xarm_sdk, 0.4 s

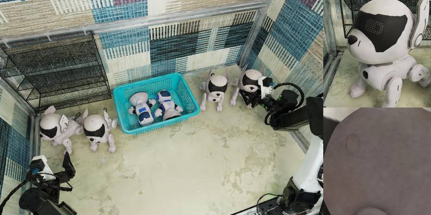R 486 -403 102, 96 28 -8, 29 -96 3, 71. L 406 469 118, 99 -7 -10, -7 -100 2, 91. Camera 35 182 823, 54 -19 -82, -32 -95 1
right.set_servo_cartesian([486.0, -402.6, 102.5, 161.1, -85.0, 35.5])
right.set_gripper_position(650)
left.set_servo_cartesian([405.7, 469.3, 117.7, 167.7, -84.0, 8.1])
left.set_gripper_position(839)

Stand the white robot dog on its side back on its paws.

right.set_servo_cartesian([482.9, -399.5, 101.1, 141.3, -85.3, 56.8])
right.set_gripper_position(285)
left.set_servo_cartesian([405.7, 469.3, 117.5, 167.7, -83.9, 8.0])
left.set_gripper_position(850)
